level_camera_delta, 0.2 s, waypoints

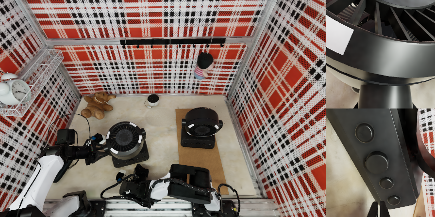R -139 855 301, -24 46 86, 23 -83 51, 4. L -296 739 336, 68 64 35, 46 0 -89, 35. Camera 902, -1 77 63, 100 1 0

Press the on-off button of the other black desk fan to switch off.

R519494516507494491499 L499503499499500501465
